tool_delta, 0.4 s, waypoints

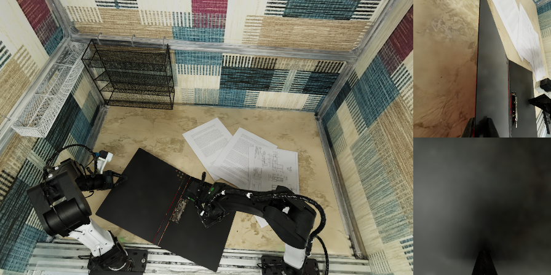R 46 952 270, -1 100 1, 87 0 49, 0. L -307 875 400, 75 54 38, 65 -73 -22, 12. Camera 967, 2 82 57, 100 -3 0

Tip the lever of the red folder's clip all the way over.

R495500504499497500500 L500461515496506506501
